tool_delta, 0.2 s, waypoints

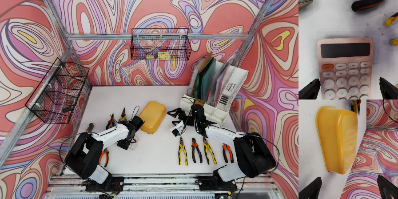R 135 757 463, -77 45 46, -38 -89 23, 89. L -157 852 369, -26 93 27, 37 -16 92, 90. Camera 885, -1 78 63, 100 1 0

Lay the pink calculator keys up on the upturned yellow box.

R500500500500500500501 L495500516510500503501
